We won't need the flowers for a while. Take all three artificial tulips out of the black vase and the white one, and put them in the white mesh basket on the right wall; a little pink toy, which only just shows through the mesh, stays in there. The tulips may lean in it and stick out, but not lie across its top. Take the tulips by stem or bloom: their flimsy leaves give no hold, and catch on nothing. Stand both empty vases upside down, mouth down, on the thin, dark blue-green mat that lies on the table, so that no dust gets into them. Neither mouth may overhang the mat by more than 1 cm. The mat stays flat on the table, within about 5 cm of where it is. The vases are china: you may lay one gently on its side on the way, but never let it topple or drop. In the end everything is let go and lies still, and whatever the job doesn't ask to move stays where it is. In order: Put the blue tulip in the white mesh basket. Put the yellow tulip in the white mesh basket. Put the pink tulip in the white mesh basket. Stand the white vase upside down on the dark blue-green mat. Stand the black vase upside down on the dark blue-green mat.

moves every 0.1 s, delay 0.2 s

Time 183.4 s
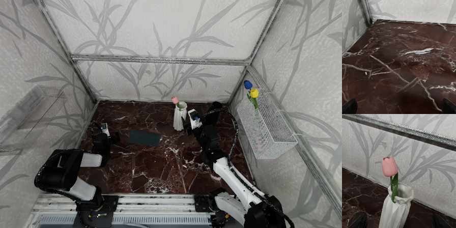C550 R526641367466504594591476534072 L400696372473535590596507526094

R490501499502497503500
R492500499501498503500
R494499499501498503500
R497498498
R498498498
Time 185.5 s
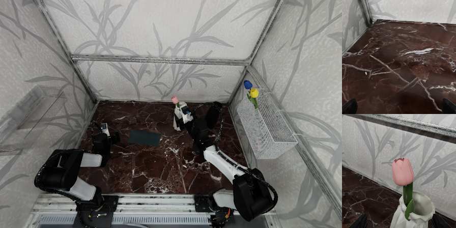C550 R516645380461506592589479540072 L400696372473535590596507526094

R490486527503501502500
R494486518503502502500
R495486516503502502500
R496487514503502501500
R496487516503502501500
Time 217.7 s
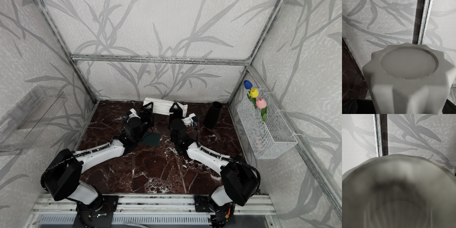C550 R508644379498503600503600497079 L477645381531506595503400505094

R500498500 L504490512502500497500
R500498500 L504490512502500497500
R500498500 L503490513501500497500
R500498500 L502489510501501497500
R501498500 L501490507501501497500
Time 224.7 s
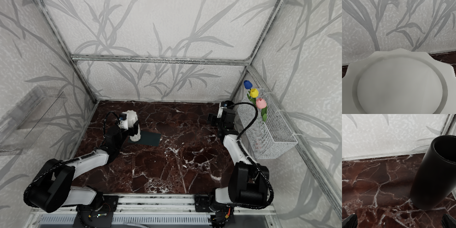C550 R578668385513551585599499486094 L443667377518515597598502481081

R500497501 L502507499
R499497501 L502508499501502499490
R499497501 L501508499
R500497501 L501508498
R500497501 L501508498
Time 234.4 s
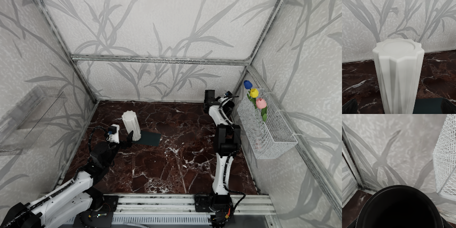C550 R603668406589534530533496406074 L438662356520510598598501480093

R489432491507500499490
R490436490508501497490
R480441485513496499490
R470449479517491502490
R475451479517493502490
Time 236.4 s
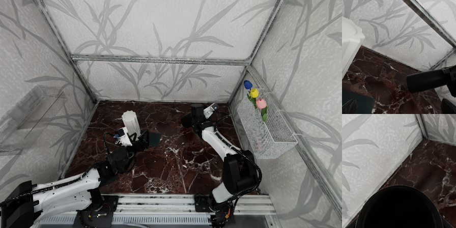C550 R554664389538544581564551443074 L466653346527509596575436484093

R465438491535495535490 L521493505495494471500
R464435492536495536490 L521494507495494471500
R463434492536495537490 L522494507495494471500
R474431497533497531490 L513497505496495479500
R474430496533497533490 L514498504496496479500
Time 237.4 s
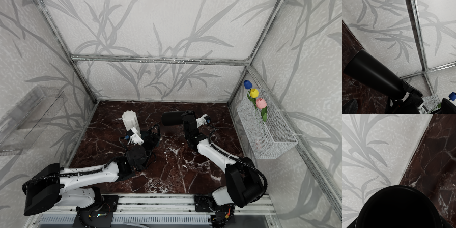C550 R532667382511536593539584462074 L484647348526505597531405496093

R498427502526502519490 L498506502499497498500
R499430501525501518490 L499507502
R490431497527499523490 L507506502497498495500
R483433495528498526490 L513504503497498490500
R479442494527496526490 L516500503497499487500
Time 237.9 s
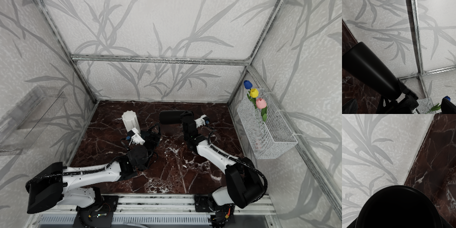C550 R531664382509532594534588467074 L484648349524504597526403498093

R483452497523497522490 L510499502498499490500
R488459497520498519490 L507498502498499490500
R490460498519498518490 L506498502498498491500
R489459498519498518490 L508499502498499492500
R488459498519498518490 L508501501498499493500
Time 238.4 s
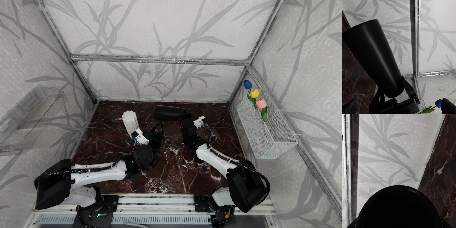C550 R524659380501522598521595479074 L489647349524504597513401501093

R488460498518498518490 L507501501498499493500
R489461498518498518490 L507501502499499493500
R490464499517498517490 L506501502499499494500
R493465500516499515490 L504502502499499496500
R495466501515499513490 L502501501
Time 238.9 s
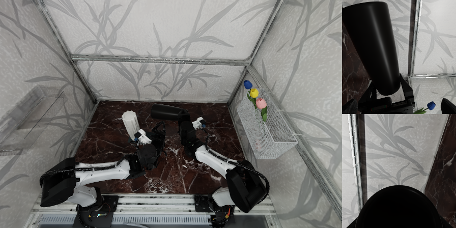C550 R520657378497516599513598485074 L493646349524503597504400503093

R497468501514500511490
R497470501513500510490 L500502500
R497471501512500510490 L500503500
R497471502512500510490 L500503500
R498471502512500510490 L500503500
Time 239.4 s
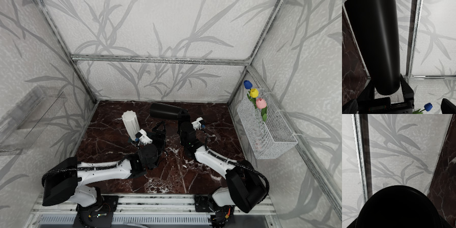C550 R520656378496514599510599487074 L493646350523503597501400503093

R499473502511500509490 L500503500
R499476501510500507490 L500502500
R500480501508500506490
R500484501506500504490
R500489501504500503490
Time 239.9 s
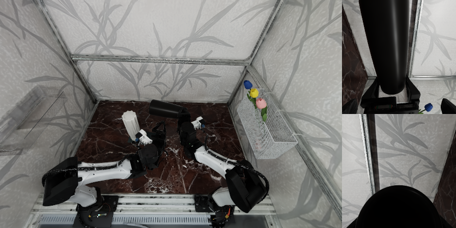C550 R519651379495507600504600494074 L493646350523503597501400503093

R500493501503500501490
R500496501
R500498500
hold
hold
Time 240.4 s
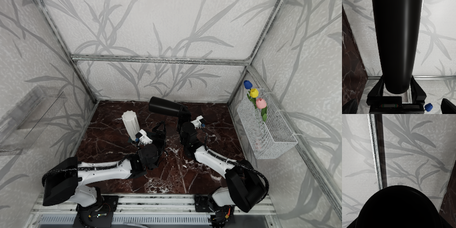C550 R519649379495502600501600498074 L493646350523503597501400503093

hold
L504501513
L509501526
L513500538
L514499544
L513498538500503500500
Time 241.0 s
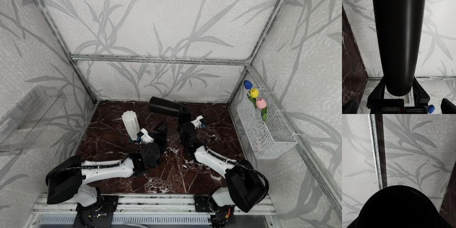C550 R519649379495502600502600498074 L495647355522504598502400504093

L514497534500504501500
L513497533500504501500
L510497523500503500500
L508499523500503501500
L507500521
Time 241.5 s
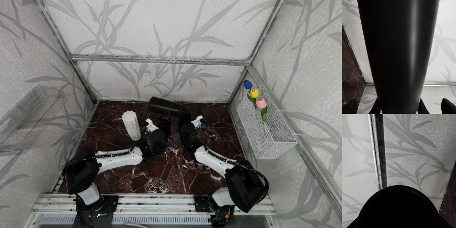C550 R519649379495502600502600498074 L500647370522504598502400504093

L507498523
L505498518
L504498515
L504497513
L504497514
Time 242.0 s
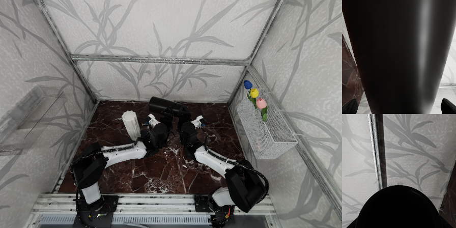C550 R519649379495502600502600498074 L502648376523505597503400504093

L503498513
L503498512
L502498512
L502497513
L501497510
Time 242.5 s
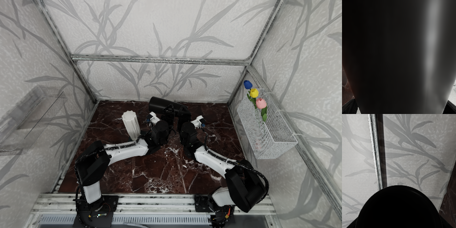C550 R519649379495502600502600498074 L503648379523505597503400504093

L501498507
L501498504
L500497504
L500497504
L500497504
L500497504
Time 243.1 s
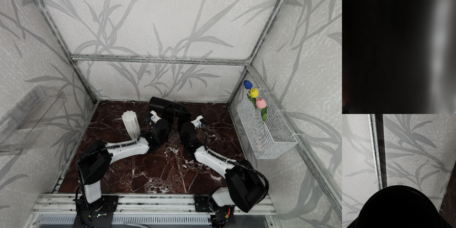C550 R519649379495502600502600498074 L504648381523505597503400504093

L500499503501500500467
L500500501501500500467
L500499500501500500475
L500499500501500500475
L500499500501500500475
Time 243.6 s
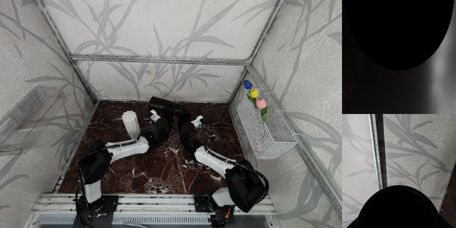C550 R519648379495502600502600498074 L504647382524505597503400504086

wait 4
R500507500499500500520 L500496500
R500513500499500500520 L500492500
R500513500499500500517 L500492500
R499518501497500496500 L499490499
R498519491496499495500 L499489499
R498519480496499494500 L499490499
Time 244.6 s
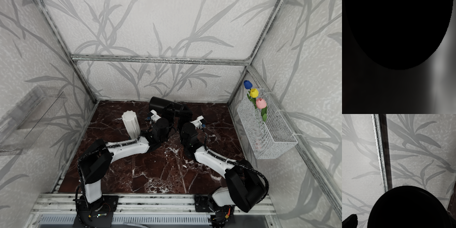C550 R520647379497498600497600502094 L504648382524505597503400504086

R499520466495499494500 L498491499
R499519456494499493500 L498489499
R500518459494500492500 L497488499
R509524463492501490500 L496489499502498502490
R517539467488503486500 L495486498503497503490
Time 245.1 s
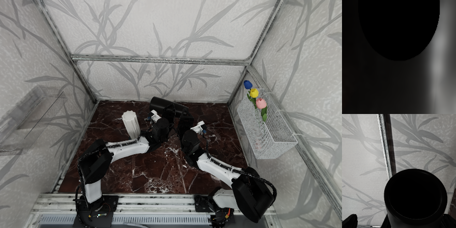C550 R518641366493491599489599509094 L505650382525508596506400506086

R517557472483503481500 L494481498505497502490
R521562478481503479500 L493480497506496505490
R525564484480502477500 L492480496507496508490
R525567489479502475500 L492480496507496508490
R513567498479501475500 L490481495507495511490
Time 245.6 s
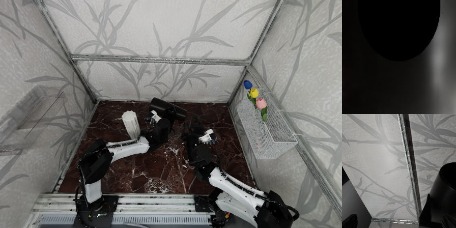C550 R528634351496481598479596517094 L503654382522513597522403508086

R498569506477500474500 L488483494507494514490
R488571512476498474500 L489482494506495509490
R488570512477498474500 L492481494506496503490
R489567511478499475500 L492483493506496506490
R490565510479499476500 L490485491506495511490
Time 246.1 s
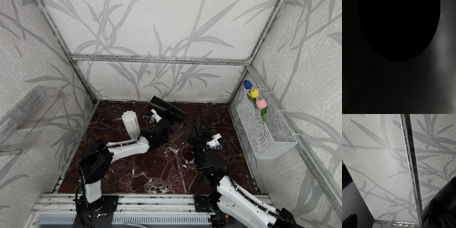C550 R534634348498482598481597517094 L500655383515514598541409507086

R492560509480500478500 L488488490506494516490
R495547505484500482500 L487491490506494519490
R498533503488500486500 L486492490506493520490
R499525502490500490500 L485492490506493521490
R500520501492500493500 L485492490506492521490
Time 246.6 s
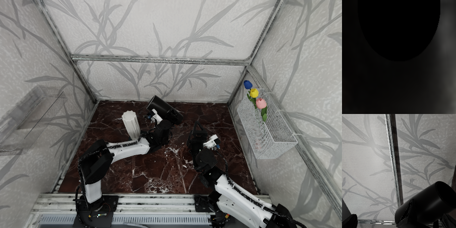C550 R532646350495494600494600506094 L498657381509514599562422506086

R500516501494500495500 L485493491506492521490
R500510500496501497500 L484493491506492520490
R501506500497501498500 L483495491506492520490
R501503500 L480498490507492520490
L479500489507492520490
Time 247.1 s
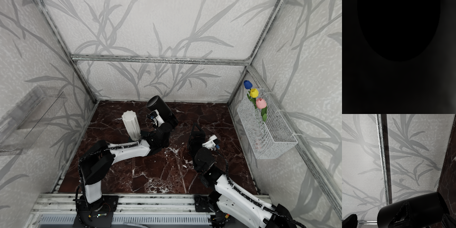C550 R532651350495501600501600499094 L493660379499513599584447508086

R500498500 L476502488507492520490
R500496500 L474503488508491519490
R500496500 L468506487508491518490
R500496500 L464509486508492518490
R500496500 L472502489508493510490
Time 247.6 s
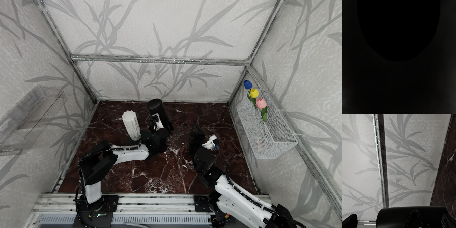C550 R532652350495503600502600498094 L485666376490508599597479512086

R501496500 L473503489508494508490
R501496501 L472505490509494507490
R501496500 L474503491508495503490
R500496500 L479509494507495500490
R500496500 L486511496507497496490
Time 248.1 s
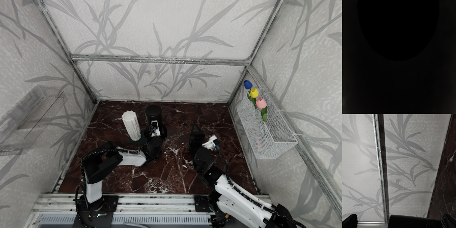C550 R532652350495503600502600497094 L476675372485502599599504515086

R500496500 L491516496507498493490
R500496500 L493520496506499492490
R500496500 L493512496506499491490
R500497500 L494505496506499490490
R500498500 L494501496506499490490
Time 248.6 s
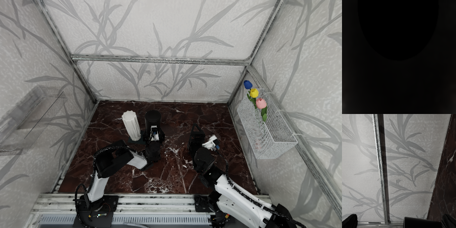C550 R532652350496502600501600498094 L474686372483500598598510517086

L494497496506499490490
L495500496505500491490
L495501497505500491490
L495502497505500491490
L495500497504500491490
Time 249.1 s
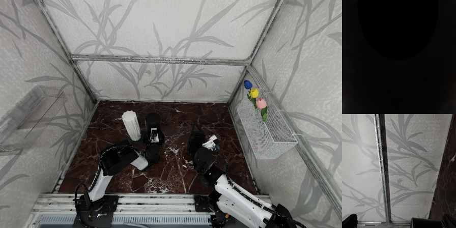C550 R532651350496502600501600498094 L474689372482499598598509518086

L496500497504500492490
L496503497503500493490
L496505497503500493490
L497507497502501494490
L497506498502501495490
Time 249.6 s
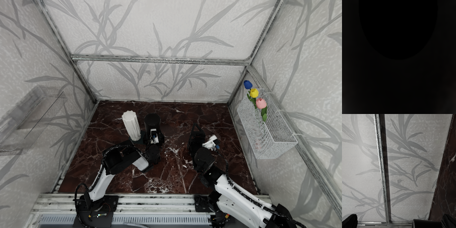C550 R532651350496502600501600498094 L473690372481497598598506519086

L498506498501501496490
L498506498500501496490
L498506498500501497490
L498506498500501497490
L498506498500501497490
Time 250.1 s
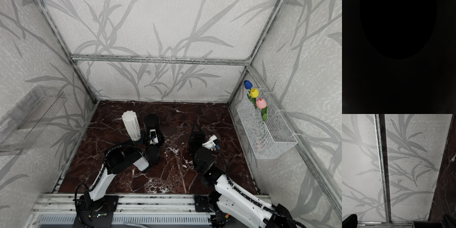C550 R532651350496502600501600498094 L473690372481496598598504520086

L498506498
L499505498
L499505498
L500505499
L500505499
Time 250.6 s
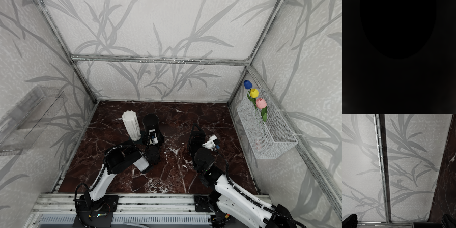C550 R532651350496502600501600498094 L472690371480496598598501520086

L501505499
L501505499
L502505499
L502505500
L501505500
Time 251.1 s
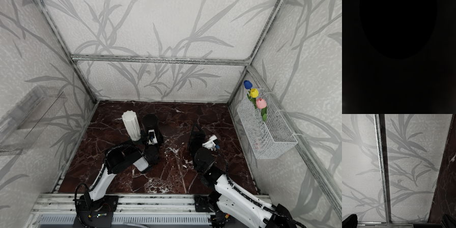C550 R532651350496502600501600498094 L472690371480496598598499520086

L501505500
L502505500
L501505500
L501504500
L501504500
L501503500499500501514
L500502500499500501508
L499502501499500501507
L497498500
L498495490
L498494479500497500500
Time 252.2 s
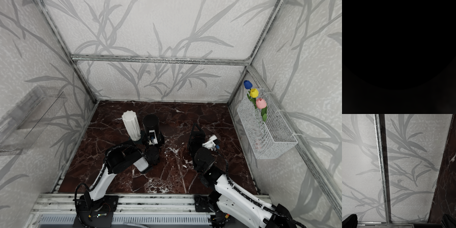C550 R532651350496502600501600498094 L473693371484497599599500516093

L499490468499496500500
L501483464499496499500
L498476473501494497500
L494469479503492496500
L492472482502492497500
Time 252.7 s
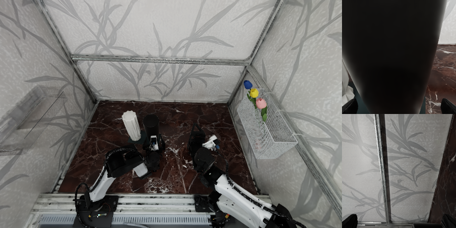C550 R532651350496502600501600498094 L476695361488502599599504511093

L491475482501492498500
L492475484501492498500
L493476486502493498500
L491479489502493499500
L491481490502493499500
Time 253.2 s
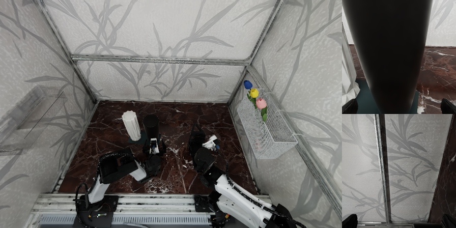C550 R532651350496502600501600498094 L477691355487503599599502513093

L492480490502493498500
L492478489502493498500
L492478490502493498500
L491480493502493498500
L490482496502493499500
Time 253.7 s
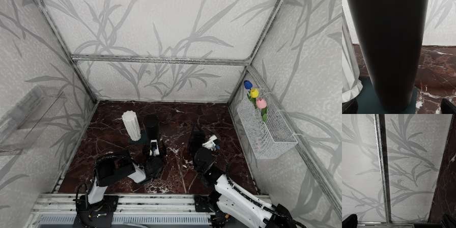C550 R532651350496502600501600498094 L477690352487503599599503513093

L490484498502493499500
L490483498503494499500
L491482498503494498500
L492484498503495498500
L494488499502496498500
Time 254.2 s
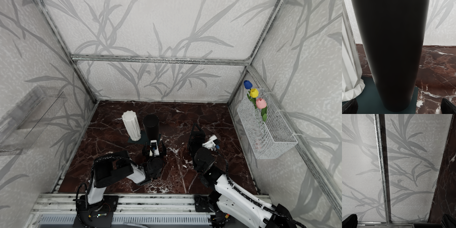C550 R532651350496502600501600498094 L476688351484503599599503516093

L497494499
hold
hold
hold
hold
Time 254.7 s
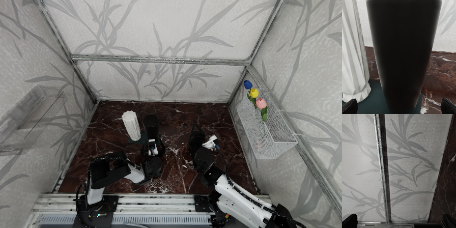C550 R532651350496502600501600498094 L474685351480502598598501520093

hold
hold
hold
hold
hold
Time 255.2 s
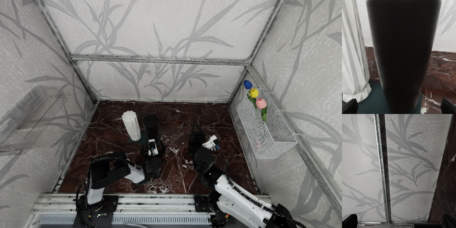C550 R532651350496502600501600498094 L474685351480502598598501520093

hold
hold
hold
hold
hold
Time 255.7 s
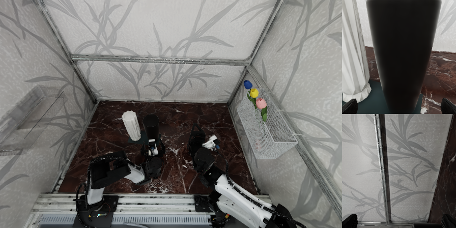C550 R532651350496502600501600498094 L474685351480502598598501520093

hold
hold
hold
hold
hold
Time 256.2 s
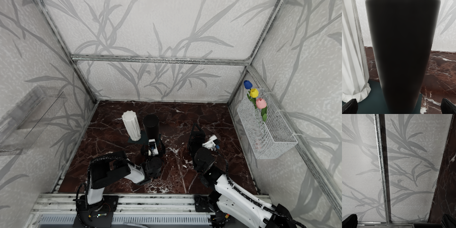C550 R532651350496502600501600498094 L475685351481502598598501519093

done
